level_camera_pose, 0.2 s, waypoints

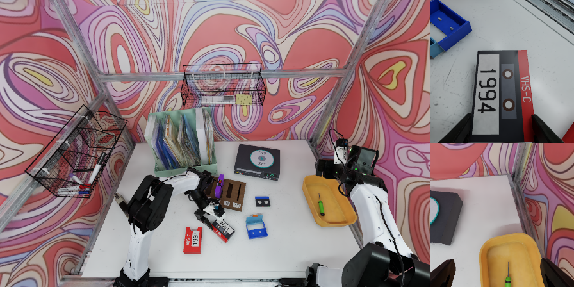R 442 612 460, 15 64 75, 99 -3 -17, 88. L -25 810 318, 49 70 -52, -69 -5 -72, 59. Camera 843, -2 71 70, 100 3 0
R610653365515564575599497483088 L494703329549570448431495428059

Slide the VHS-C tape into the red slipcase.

R595654373503571570598511486090 L484688325554570454454479414019
